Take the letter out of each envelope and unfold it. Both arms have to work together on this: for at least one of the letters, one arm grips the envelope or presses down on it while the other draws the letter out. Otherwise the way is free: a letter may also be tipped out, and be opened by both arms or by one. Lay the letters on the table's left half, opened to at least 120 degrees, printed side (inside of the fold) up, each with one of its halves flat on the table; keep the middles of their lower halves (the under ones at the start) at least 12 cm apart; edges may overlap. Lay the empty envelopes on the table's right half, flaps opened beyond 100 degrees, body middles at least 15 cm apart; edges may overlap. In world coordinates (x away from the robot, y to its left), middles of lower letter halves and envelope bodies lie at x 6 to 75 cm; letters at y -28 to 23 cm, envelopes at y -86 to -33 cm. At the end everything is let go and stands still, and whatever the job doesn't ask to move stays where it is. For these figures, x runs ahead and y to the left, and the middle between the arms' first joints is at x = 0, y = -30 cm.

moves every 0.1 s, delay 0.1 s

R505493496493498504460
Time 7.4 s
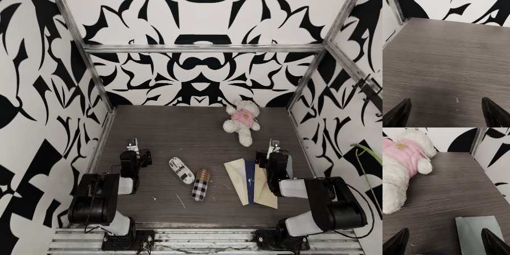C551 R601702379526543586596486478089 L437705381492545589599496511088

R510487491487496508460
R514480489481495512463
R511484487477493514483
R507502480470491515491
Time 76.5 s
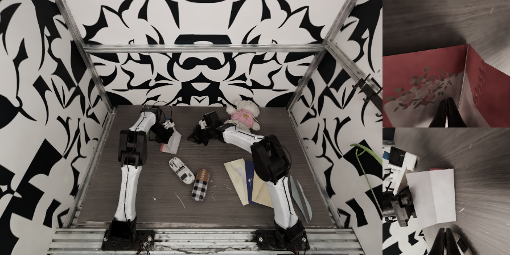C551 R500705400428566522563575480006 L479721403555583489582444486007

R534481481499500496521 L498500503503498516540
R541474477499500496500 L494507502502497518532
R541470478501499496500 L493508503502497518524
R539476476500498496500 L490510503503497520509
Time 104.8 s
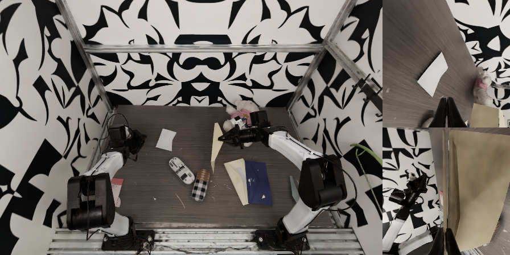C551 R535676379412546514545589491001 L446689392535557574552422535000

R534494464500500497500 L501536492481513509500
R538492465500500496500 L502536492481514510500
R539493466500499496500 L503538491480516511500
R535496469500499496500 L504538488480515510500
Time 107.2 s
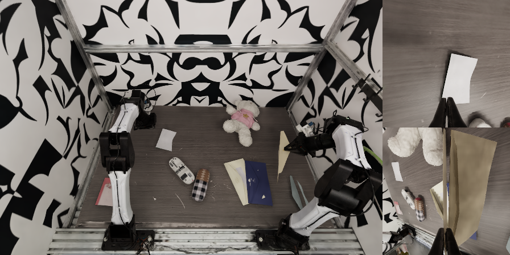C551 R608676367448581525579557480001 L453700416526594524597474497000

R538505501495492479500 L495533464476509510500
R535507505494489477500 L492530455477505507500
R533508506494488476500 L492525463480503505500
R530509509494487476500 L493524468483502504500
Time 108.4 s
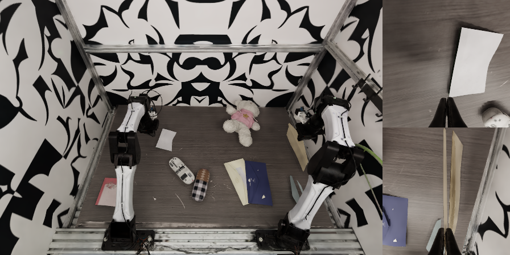C551 R632683387504599509599495512001 L452709408517599500598483490000

R525502526495495471500 L500498503
R517510513497497471500 L500498503
R511517504500499470500 L500498503
R499524496502501473500 L500499502
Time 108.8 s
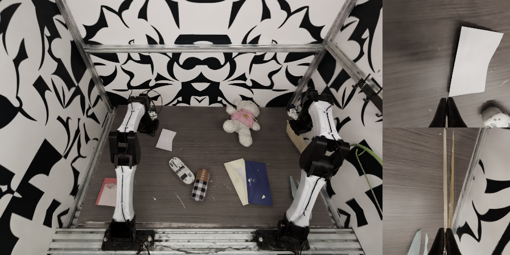C551 R635689395527596506594472521001 L452709408517599500598483490000

R492517498507502475500
R497498506513504480500
R494494507515505483500
R490496505514506485500
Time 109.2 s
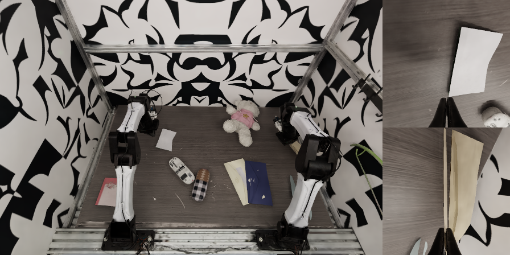C551 R629702392543590503586458528001 L452708408517599500598483490000

R491497501511507487500
R488505500510506488500
R492508499510506489500
R496508497509506490500
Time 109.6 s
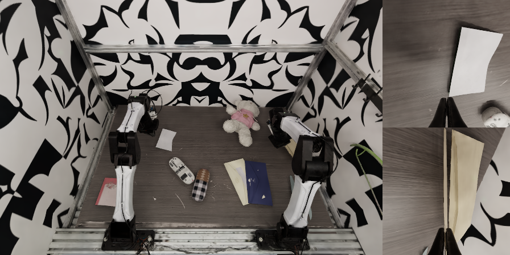C551 R623707392551586507582449526001 L452708408517599500598483491000

R497505500509506491500
R500502503509506491500
R501504502508506492500
R502506499506505493500
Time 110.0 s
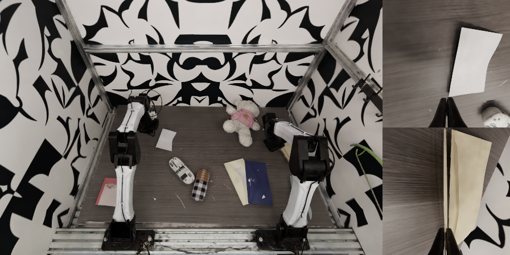C551 R619712392555583510579444524001 L452708409517598501598483491000

R503506497505505493500
R504506497503505494500
R505506497503505495500
R505506497503505495500
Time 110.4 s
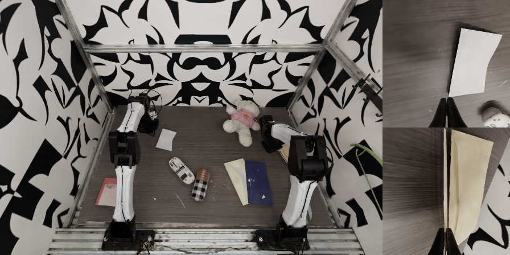C551 R618714392557581512578442522001 L452708409517598501598483491000

R505507496502504496500
R504507496502504496500
R504505496502504496500
R504504495501504496500
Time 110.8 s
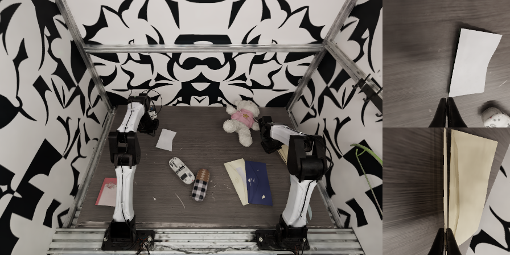C551 R618716392558581513578441520001 L452708409517598501598483491000

R505503494500504496500
R505503493500504496500
R505503493499504496500
R505503493499504496500
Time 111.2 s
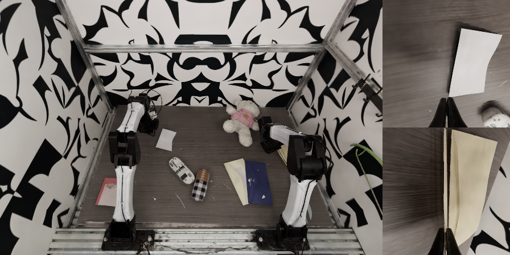C551 R618716393558580514578440519001 L452708409517598501598483491000

R504502493499503497500
R504502493499502498500
R503502494
R502501495
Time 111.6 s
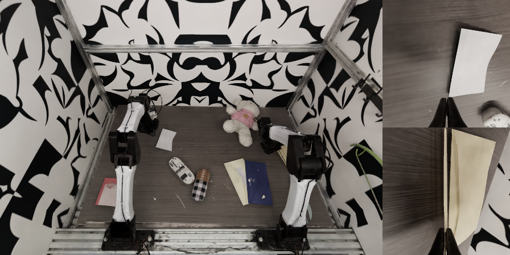C551 R619717392561578513577438516001 L452708409517598501598483491000

R501500496
R500500496
R500500497
R499500497
R499500497
R499500497
R499500497
R499500497
R499500497
R499500497
R499500497
R499501497
R499500498
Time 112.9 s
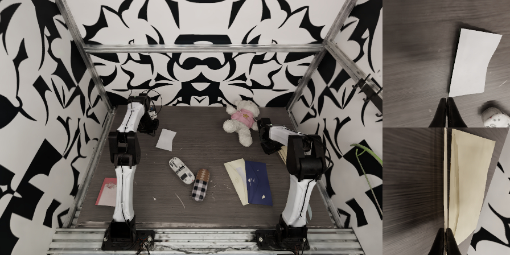C551 R619717392561578512576437516000 L452708409517598501598483491000

hold
hold
hold
hold
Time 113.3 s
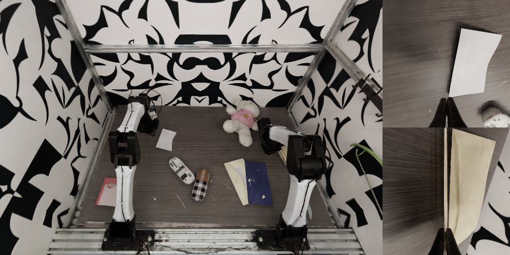C551 R619717391561578512576438516000 L452708409517598501598483491000

hold
R500501500499500500514
R500500500500500500514
R501499503501500499511
R502496512506501499500
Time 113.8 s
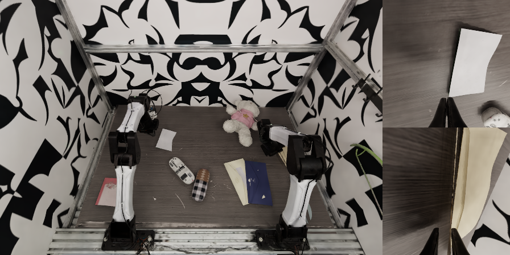C551 R619718388560580507577440521013 L452708409517598501598483491000

R502495515507501499500
R502495515507501499500
R495487512507501499500
R489479508506501499500
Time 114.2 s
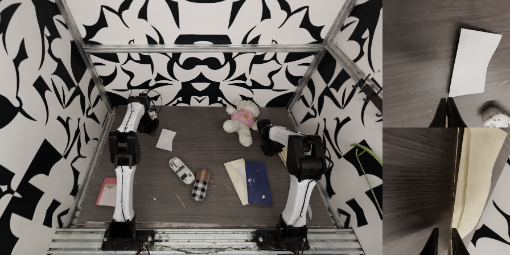C551 R619718388560580508577440521014 L452708409517598501598483491000

R482469504505501500500
R475460501503502501500
R478459499503502502500
R478455499503504504500
